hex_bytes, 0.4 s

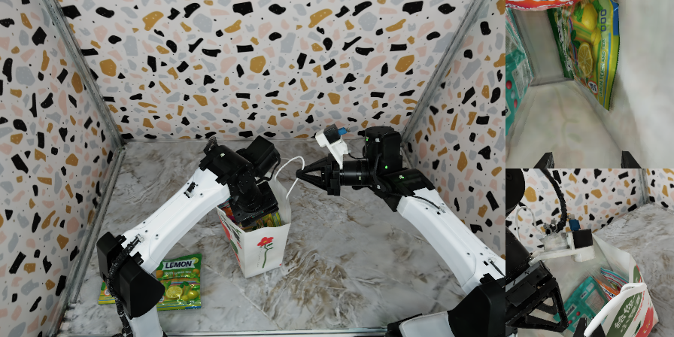R 117 557 441, -95 25 19, 28 39 88, 5. L 26 648 376, 32 94 9, 89 -33 33, 45. Camera 883, 0 77 63, 100 0 0

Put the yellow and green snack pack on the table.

800800800800800800FBC8037FD7FF8007FC80A80F
